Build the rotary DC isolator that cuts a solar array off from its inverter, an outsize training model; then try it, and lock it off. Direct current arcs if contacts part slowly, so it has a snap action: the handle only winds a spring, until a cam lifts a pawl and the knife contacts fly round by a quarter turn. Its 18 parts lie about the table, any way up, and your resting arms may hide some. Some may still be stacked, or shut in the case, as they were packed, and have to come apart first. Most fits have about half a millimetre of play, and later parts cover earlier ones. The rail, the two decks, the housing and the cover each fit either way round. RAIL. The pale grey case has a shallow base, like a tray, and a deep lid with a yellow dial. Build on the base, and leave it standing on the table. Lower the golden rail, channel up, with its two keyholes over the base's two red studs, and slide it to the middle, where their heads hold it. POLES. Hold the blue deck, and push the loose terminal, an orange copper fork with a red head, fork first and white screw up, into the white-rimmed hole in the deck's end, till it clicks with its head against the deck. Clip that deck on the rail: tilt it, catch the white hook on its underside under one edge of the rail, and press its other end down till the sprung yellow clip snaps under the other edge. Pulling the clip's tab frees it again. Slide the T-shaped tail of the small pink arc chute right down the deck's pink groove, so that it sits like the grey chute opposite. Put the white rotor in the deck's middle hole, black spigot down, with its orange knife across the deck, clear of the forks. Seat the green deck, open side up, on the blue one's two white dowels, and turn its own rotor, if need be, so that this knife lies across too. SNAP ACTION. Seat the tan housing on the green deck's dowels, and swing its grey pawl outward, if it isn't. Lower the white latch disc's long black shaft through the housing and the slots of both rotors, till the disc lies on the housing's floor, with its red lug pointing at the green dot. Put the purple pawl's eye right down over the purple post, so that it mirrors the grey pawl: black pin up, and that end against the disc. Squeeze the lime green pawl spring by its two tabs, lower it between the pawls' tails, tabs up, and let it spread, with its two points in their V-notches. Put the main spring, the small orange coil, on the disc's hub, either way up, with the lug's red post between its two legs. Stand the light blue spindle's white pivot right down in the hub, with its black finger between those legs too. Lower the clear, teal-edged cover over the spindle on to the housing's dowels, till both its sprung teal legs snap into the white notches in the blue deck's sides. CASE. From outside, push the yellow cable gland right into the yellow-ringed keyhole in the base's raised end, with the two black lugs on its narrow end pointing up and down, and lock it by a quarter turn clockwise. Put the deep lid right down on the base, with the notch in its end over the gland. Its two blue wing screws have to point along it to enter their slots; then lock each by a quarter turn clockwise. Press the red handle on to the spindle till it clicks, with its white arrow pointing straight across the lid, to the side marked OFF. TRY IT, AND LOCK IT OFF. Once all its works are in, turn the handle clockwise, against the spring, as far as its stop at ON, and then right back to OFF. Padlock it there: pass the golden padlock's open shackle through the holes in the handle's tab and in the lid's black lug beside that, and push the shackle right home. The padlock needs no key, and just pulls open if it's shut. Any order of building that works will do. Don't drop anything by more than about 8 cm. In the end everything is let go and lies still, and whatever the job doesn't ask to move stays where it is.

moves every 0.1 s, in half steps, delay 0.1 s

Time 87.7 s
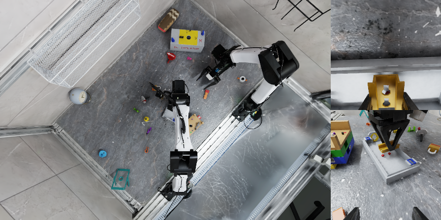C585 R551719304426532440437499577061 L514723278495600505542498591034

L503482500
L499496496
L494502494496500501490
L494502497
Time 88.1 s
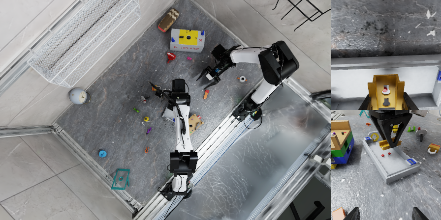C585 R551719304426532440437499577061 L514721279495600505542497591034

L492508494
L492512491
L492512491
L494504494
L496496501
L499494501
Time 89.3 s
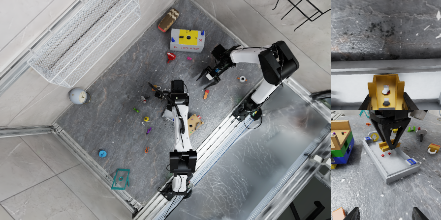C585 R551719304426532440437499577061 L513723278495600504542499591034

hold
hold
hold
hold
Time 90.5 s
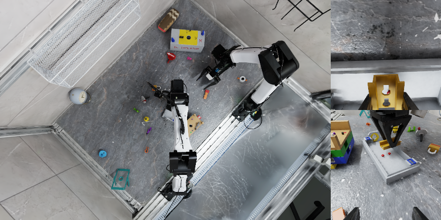C585 R551719304426532440437499577061 L513722278494600504542499591034

L504504496
L503504497
L503502497
L503502497
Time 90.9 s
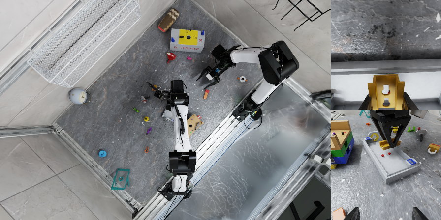C585 R551719304426532440437499577061 L513722278494600504542499591034

L503502497
L503502497
L503498497
L503494500
L503490503
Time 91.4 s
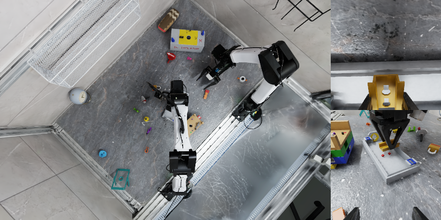C585 R551719304426532440437499577061 L513724277494600503542500591034

L503490503
L503488503
L503488503
L501490501
L501494501
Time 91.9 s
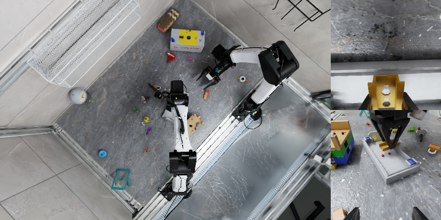C585 R551719304426532440437499577061 L513723277495600504542499591034

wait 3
L500506500
L499510501
L497512503
L497516503
L497522500
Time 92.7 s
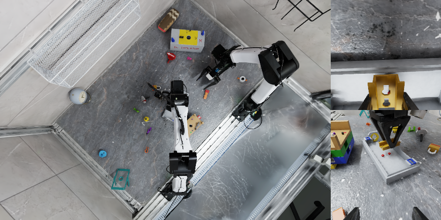C585 R551719304426532440437499577061 L513722278495600505542498591034

L497528497
L497526497
L497520497
L497514500
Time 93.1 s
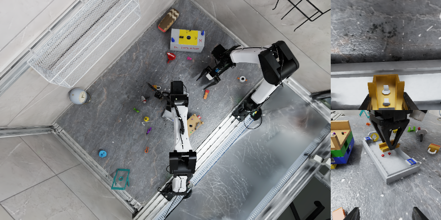C585 R551719304426532440437499577061 L513724277495600505542498591034

L497514500
L497514497
L497514497
L497514497
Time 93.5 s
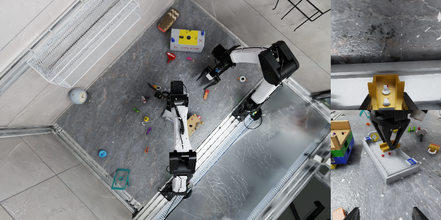C585 R551719304426532440437499577061 L513724278495600506542497591034

L499514499
L499512499
L500512497
L499512499
L499512499
L499512499
L499512499
L499512499
L499510499
L499510499
L499510499
L499510499
L499510499
L500510497
L500510497
L499510499
L499502496
L499494493496500501490
L499486493
L499478490
L497472491
L497464491
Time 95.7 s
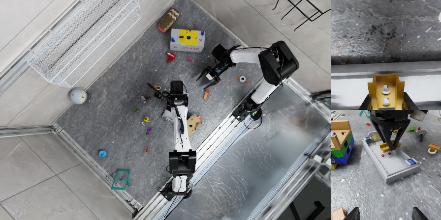C585 R551719304426532440437499577061 L513724278495600505542498591034

L499464493
L500466494
L504470499
L506472503
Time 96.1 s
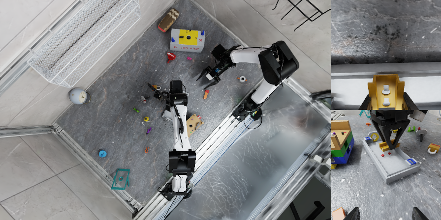C585 R551719304426532440437499577061 L512724277495600503542500591034

L507478504
L510482507
L510482507
L508482506
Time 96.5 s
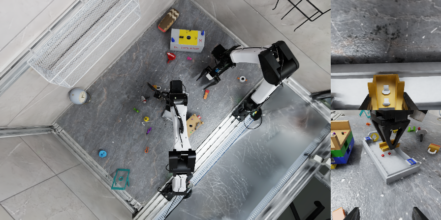C585 R551719304426532440437499577061 L512724277495600502542500591034

L508482506
L508482506
L508482506
L508482506
L506482506
L503482506
L503482503
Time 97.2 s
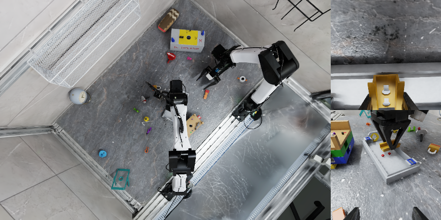C585 R551719304426532440437499577061 L512724277495600503542500591034

L503486500
L503490497
L500490497
L499490499
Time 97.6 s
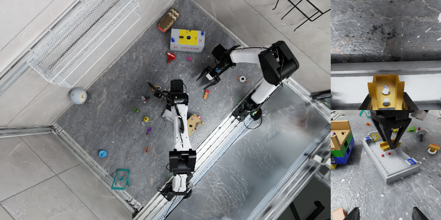C585 R551719304426532440437499577061 L513723278495600503542500591034

L499490499
L499492501
L499492501
L500492503
L500492503
L500492503
L500492503
L500492503
L503486506
L504480510506500500490
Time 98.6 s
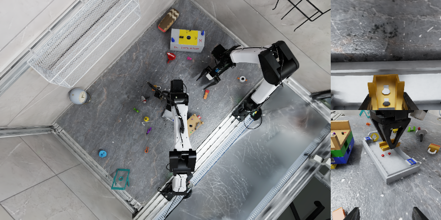C585 R551719304426532440437499577061 L513723277494600502542500591034

L504488507
L504500502501500501490
L503508500
L503512500
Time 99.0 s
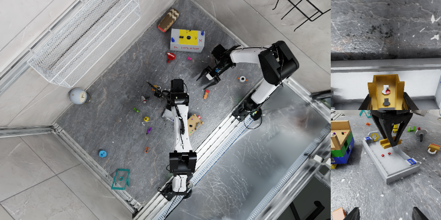C585 R551719304426532440437499577061 L513721278494600504542498591034

L503512500
L501512499
L503512500
L503512500
L501512499
L501512499
L502512496
